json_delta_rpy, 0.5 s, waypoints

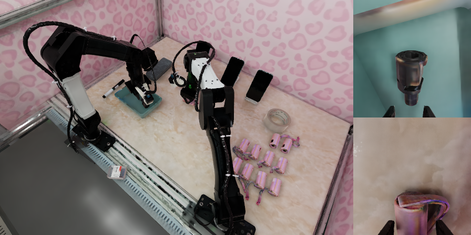R 385 50 30, 4 11 -99, 100 3 5, 40. L 268 251 39, 0 0 -100, -91 40 0, 26. Camera -169 -224 733, 49 31 -81, 53 -84 0

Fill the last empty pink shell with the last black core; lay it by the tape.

{"right": {"position": {"x": -1.6, "y": 5.8, "z": -11.5}, "rotation": {"roll": -0.6, "pitch": 0.1, "yaw": 0.0}, "grip": 0.43}, "left": {"position": {"x": -3.1, "y": -3.3, "z": -17.2}, "rotation": {"roll": 0.1, "pitch": 0.5, "yaw": 0.3}}}
